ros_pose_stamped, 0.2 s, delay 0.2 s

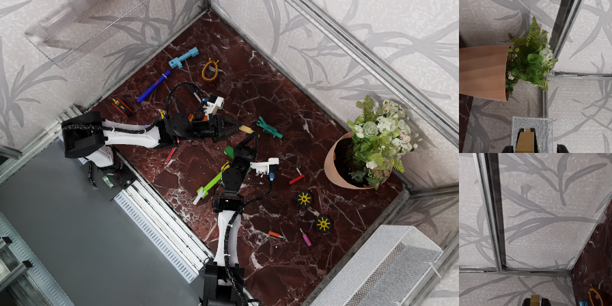R 414 -26 247, 94 34 -5, -2 -8 -100, 5. L 400 32 249, 77 -64 5, 2 10 99, 28. Camera 179 -152 1166, 15 15 -98, 71 -70 0
right_pose: {position: {x: 0.4143, y: -0.0259, z: 0.2465}, orientation: {x: -0.607, y: 0.395, z: -0.415, w: 0.551}}
right_gripper: {position: 0.0046}
left_pose: {position: {x: 0.3998, y: 0.0325, z: 0.2486}, orientation: {x: 0.610, y: 0.321, z: 0.279, w: 0.668}}
left_gripper: {position: 0.0283}

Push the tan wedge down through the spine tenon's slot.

right_gripper: {position: 0.0000}
left_pose: {position: {x: 0.4023, y: 0.0295, z: 0.2420}, orientation: {x: 0.618, y: 0.321, z: 0.279, w: 0.662}}
left_gripper: {position: 0.0276}
